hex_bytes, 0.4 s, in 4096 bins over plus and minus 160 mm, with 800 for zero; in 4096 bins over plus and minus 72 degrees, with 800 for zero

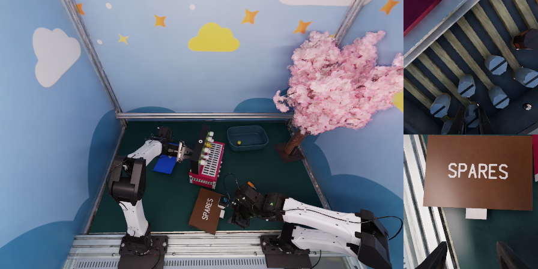R 140 819 236, -46 88 12, 29 2 96, 60. L -17 706 474, 98 15 -10, 17 -61 77, 16. Camera 903, 1 76 65, 100 -1 0

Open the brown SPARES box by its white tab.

7FC8018038057FB8045E8800800800800800800E7D
